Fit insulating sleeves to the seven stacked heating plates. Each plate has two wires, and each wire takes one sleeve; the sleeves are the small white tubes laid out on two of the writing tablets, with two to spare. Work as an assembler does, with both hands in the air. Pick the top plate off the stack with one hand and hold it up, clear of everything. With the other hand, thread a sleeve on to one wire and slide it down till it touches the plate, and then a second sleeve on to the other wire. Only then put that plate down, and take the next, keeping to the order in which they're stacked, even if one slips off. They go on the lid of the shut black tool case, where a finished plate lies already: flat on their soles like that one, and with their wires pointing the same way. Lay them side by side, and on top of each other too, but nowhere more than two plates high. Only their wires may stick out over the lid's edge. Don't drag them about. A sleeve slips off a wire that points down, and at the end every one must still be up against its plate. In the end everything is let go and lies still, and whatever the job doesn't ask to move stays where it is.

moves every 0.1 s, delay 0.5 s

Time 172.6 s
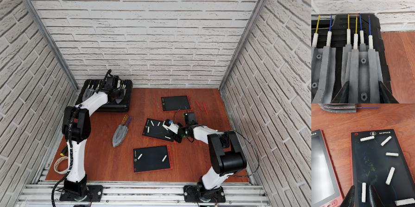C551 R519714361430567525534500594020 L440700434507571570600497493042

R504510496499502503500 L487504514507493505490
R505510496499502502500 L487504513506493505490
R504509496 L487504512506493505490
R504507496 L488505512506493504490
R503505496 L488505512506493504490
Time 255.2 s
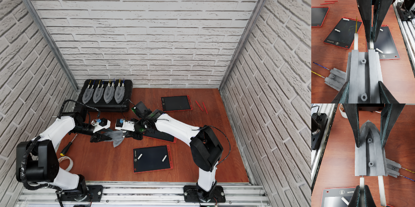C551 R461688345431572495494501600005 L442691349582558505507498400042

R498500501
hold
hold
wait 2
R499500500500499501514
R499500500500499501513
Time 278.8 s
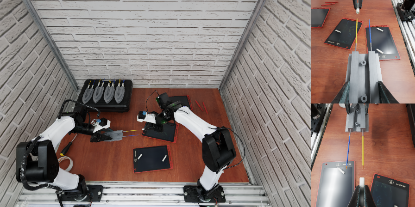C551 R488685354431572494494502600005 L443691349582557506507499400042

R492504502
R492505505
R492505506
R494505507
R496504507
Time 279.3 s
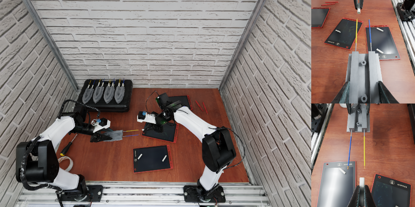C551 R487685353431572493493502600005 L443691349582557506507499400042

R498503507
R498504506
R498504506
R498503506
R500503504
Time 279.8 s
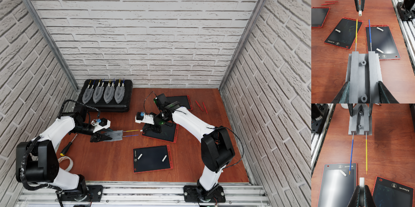C551 R485685353431572493492503600005 L442691349582557506507499400042

R500502503
hold
hold
hold
hold
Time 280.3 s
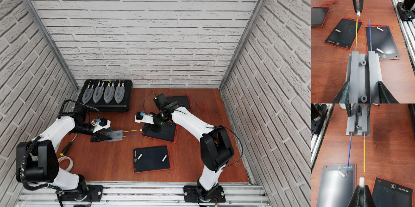C551 R485686354430571494493502600005 L442691349582557506507499400042

R498501499
R495501500
R493501500
R494501501
R497500501
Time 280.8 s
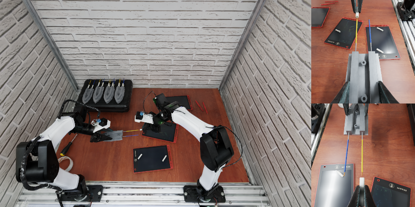C551 R485686354431572495494501600005 L442691349582557506507499400042

R499499502
hold
hold
hold
hold
R487501499
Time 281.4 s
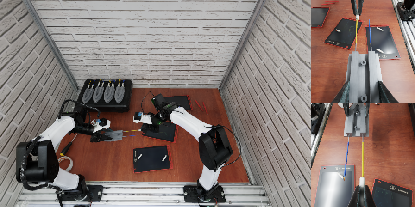C551 R483686354431572494493501600005 L442691349582557506507499400042

R474503498
R463504497
R462504497
R468502500
R478500501
R482500501
R485500500
R485501500
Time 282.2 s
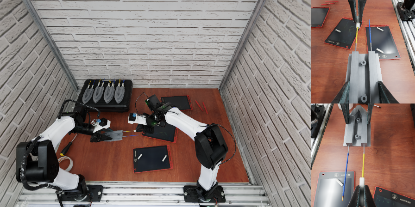C551 R472688353431573493492502600005 L442691349581558506507499400042

R486501500
R488501500
R490500500
R490500500
R490500501
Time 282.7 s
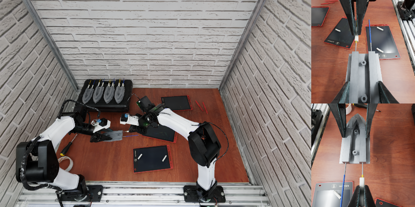C551 R465688353431572494493502600005 L442691349581558506507499400042

R491500501
R494501501
R497500501
hold
hold
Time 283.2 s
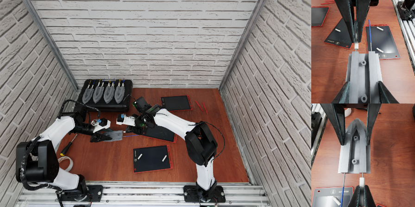C551 R461689352431572494493502600005 L442691349581558506507499400042

R499500500501500501514
R499500500501500501513
R499500500501500501510
hold
R501502499
R502502498
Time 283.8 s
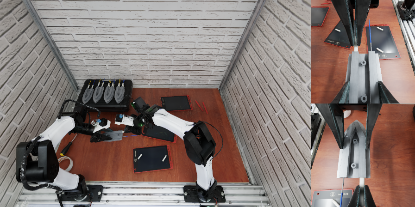C551 R460689353431572495494502600012 L442691349581558506507499400042

R510491499
R519479500
R529476501500505499500
R535471502501509501500
R539472504503517502500
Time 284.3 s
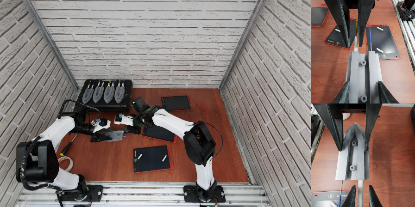C551 R459688353430571495494500600017 L442691349581558506507499400042

R539480504502523502500
R536486507502527502500
R534488512503529502500
R533488518504530503500 L490500499
R534488520504531503500 L479500498
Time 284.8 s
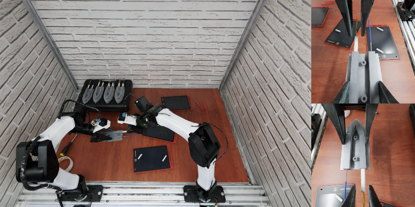C551 R469684352431573501503502600017 L442691349582558506507499400042

R533491523505531503500 L469500497
R532494525505532503500 L465503493
R530499528505532503500 L478504489497503500490
R528502530505532503500 L491504487496505500490
R524505532505532503500 L500504487496505500490
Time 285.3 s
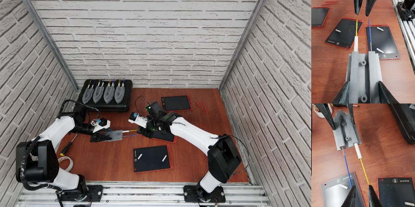C551 R480684351435573521531501595017 L440690349581558507508501400042

R521505534506532504500 L501504489495504500490
R519506534506532504500 L501505491495503500490
R516509534506532504500 L501505491495502500490
R516513534505532503500 L500504493496501501490
R515516532505532502500 L500503495497501501490
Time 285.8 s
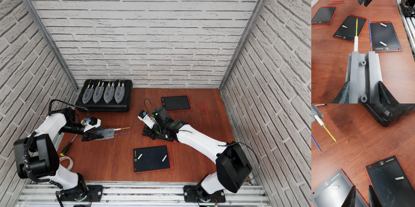C551 R491689358449573545565499576017 L431690350582557510509503401042

R515516530505532502500 L499503496
R515515530506532502500 L499503497
R516514530506532502505 L499503498
R516513530506532503505 L499502499
R514509531507532503500
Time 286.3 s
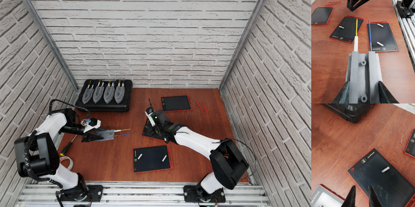C551 R496695368466572561586498551017 L431690349583556507508501400042

R513505532508532504500
R512506531509532503500
R513509528508532503500
R513512523507531502500
R514512517505528500500
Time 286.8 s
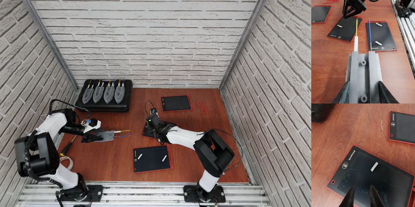C551 R501708377493572570599496514021 L431691348582557506507499400042

R514510512505524499500
R512508508504519499500
R511507504503515498500
R510505503503512497500
R508504502502510497500
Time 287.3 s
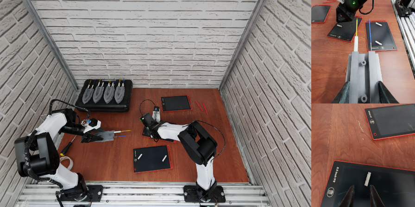C551 R503714385513568572599499483021 L431691348582557505507499400042

R507505502502509497500
R507505503502508497500
R507504502502508496500
R507502502502506496500
R506498502502504496500
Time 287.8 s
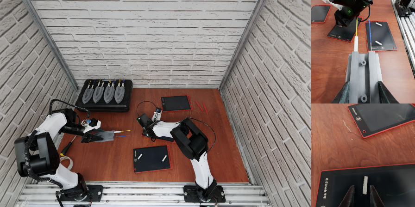C551 R505719387524567570594501467021 L431691348582557505507499400042

R506496502502503496500
R506496502502503496500
R505496502502503496500
R505496502501502496500
R504497502501502496500
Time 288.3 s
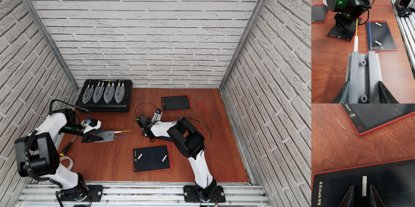C551 R505722387527567569592501462021 L431691348582557505507499400042

R504499501500501497500
R503500500
hold
hold
hold
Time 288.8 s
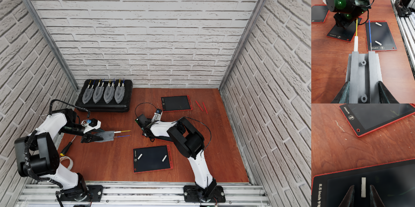C551 R506721387530566569592500460021 L431691348582557505507499400042

hold
R499503500
R498506499
R498507499500501500500
R498508499
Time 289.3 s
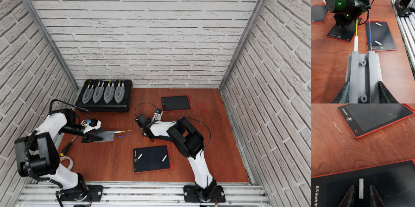C551 R507721387532565569591498459021 L431691348582557505507499400042

R497508500
R498505500
R497502501
R497501501
R497501501
R497501501
R497501501
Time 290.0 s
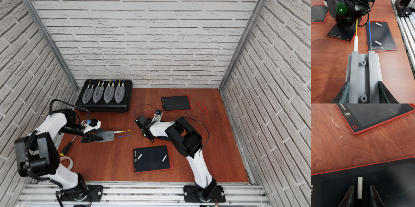C551 R507724387533566568591496459021 L431691348582557505507499400042

R498501500
hold
hold
hold
hold
R501501499
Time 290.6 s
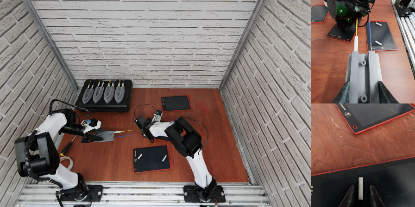C551 R506724387533565568591498458021 L431691348582557505507499400042

R501501499
R501501498
R501502499500500500492
R501504499500500500492
R501503499500500500482
R501503499499500500486
R501503499
R501503499
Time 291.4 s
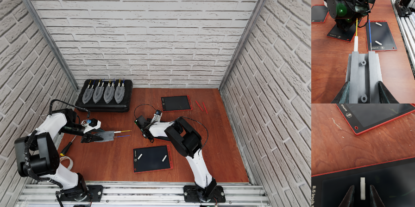C551 R506724387532565569591499458019 L431691348582557505507499400042

R501503499
R500494499499497500496 L512500501
R501485499499494499496 L523500502
R500478498498486499496 L532499503
R499470499498479500496 L534494506
R495463500499474501496 L522492509503496499490
R489458504501472503496 L511492510503496499490
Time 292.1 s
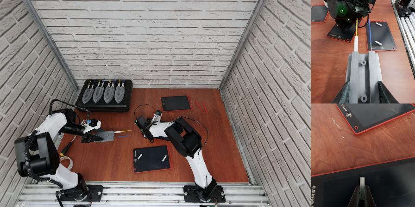C551 R506724387532565569591499458005 L431691348582557505507499400042

R487458504502471503496 L503493509502496498490
R487461500502470503496 L501493507502497498490
R487464496502469503496 L501493505503498498490
R486465493502469503496 L501493505503499498490
R485465492503469503496 L501493504503499498490
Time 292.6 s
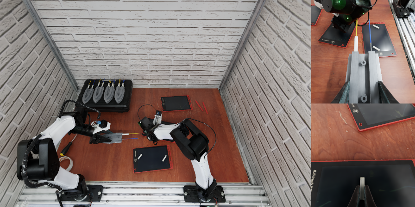C551 R507718383517568571598494482005 L442693347581559502505497400042

R484466490503469504496 L501494502
R485467489503468504496 L501495502
R485468487503468504496 L500497501
R485469486503468504496
R485470483503468503496
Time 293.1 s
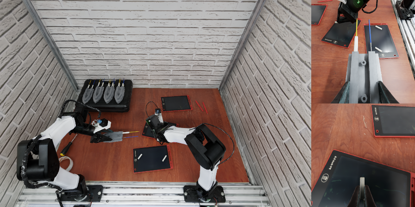C551 R505711378493571570599495515005 L443692348581558504507498400042

R486472481502468503496
R487474478502468502496
R488475477501468502496
R489475475501468502496
R490475474501467502496
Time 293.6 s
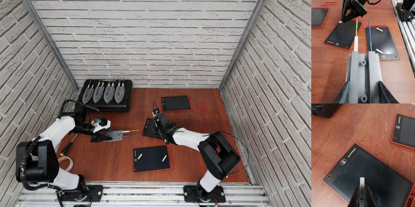C551 R503704372469571563588497547005 L443691349582557505507499400042

R489472475502467503496
R487468476502467504496
R486465477503467505496
R486464476503467505496
R488465475503467505496
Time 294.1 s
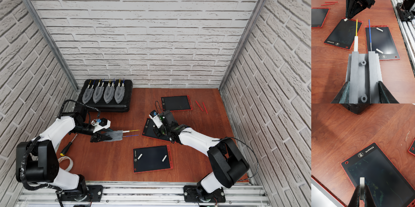C551 R501701365453573549570498571005 L443691349582557505507499400042

R488466474502467505496
R488468473502467505496
R486472473500467505496
R486478473499468504496
R489484478498476504496
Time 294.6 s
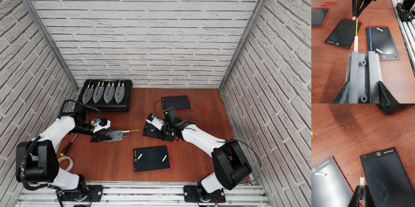C551 R498696357440575528541500591005 L443691349582557505507499400042

R488485481499481504496
R487485484499485505496
R485484488500487505496
R484484489500488506496
R485484491500491506496
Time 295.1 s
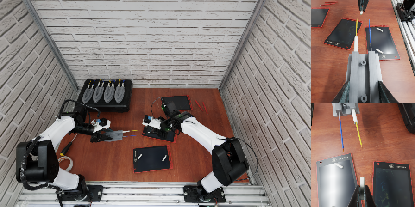C551 R495690350434575505508500600005 L443691349582557505507499400042

R485485493500493506496
R485485494500495506496
R485485495500495506496
R487485497500496506496
R490485499500497506496
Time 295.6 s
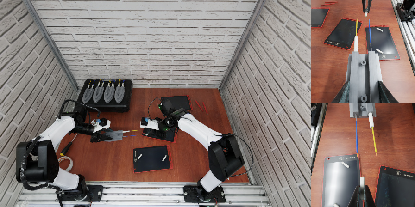C551 R492689348434575498498501600005 L443691349582557505507499400042

R492485499500498506496
R492484498500498506496
R492484498500498506496
R492484498500497506496
R493486498500498505496
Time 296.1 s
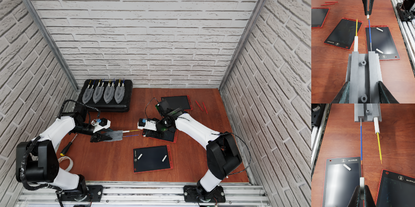C551 R489690347434575496496501600005 L443691349582557505507499400042

R496490498500498504496
R498495497
R500497498
R501498499
hold
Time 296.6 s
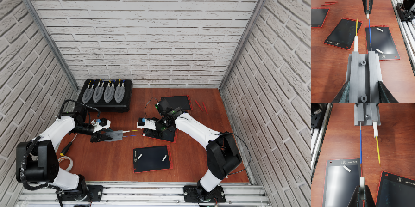C551 R488687347432573495495501600005 L443691349582557505507499400042

hold
hold
hold
hold
hold
